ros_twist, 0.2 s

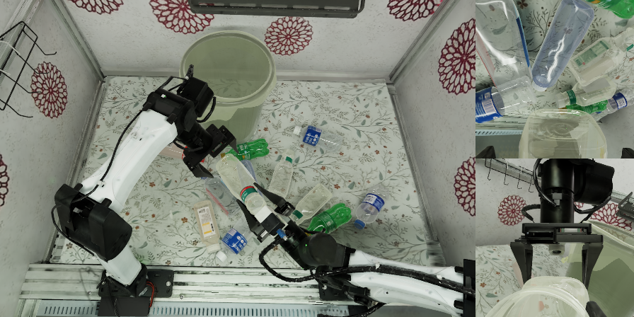R 177 2 262, 70 71 12, 64 -69 33, 50. L 287 71 206, -11 -51 -86, 62 -71 34, 87. Camera -25 38 860, 44 -1 -90, 1 -100 2

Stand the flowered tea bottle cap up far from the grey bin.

right_twist: {linear: {x: -0.038, y: -0.040, z: -0.040}, angular: {x: -0.15, y: 0.10, z: 0.03}}
right_gripper: {position: 0.024}
left_twist: {linear: {x: 0.042, y: 0.048, z: 0.096}, angular: {x: -0.03, y: -0.29, z: -0.12}}
left_gripper: {position: 0.087}
